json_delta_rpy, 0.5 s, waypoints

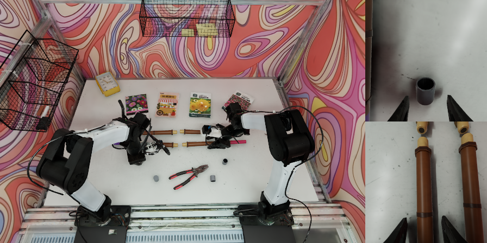R 310 -118 18, -2 65 -76, 100 5 2, 44. L 230 199 24, -1 0 -100, -96 -28 1, 45. Camera -144 14 854, 57 -1 -82, -1 -100 1

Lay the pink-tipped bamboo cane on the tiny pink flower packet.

{"right": {"position": {"x": 0.4, "y": 0.5, "z": 0.4}, "rotation": {"roll": 0.1, "pitch": 0.1, "yaw": -0.2}, "grip": 0.47}, "left": {"position": {"x": 6.9, "y": -9.4, "z": -6.7}, "rotation": {"roll": -5.3, "pitch": -3.1, "yaw": -1.4}}}
